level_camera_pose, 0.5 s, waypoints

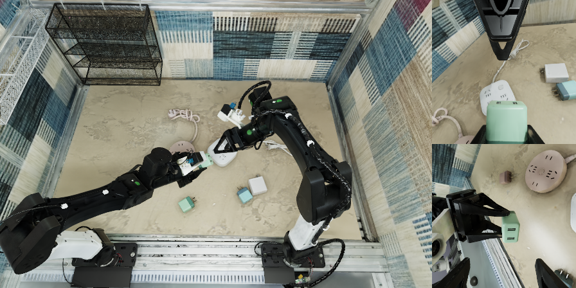R 27 726 381, -76 63 -17, 49 73 48, 67. L -47 784 359, 73 46 50, 41 28 -87, 39. Camera 938, 1 88 48, 100 -1 0
R507682345424563483549573548067 L488696340573546550541528413039

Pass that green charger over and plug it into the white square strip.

R507681345424563484550572548067 L489692341576540552542530415000
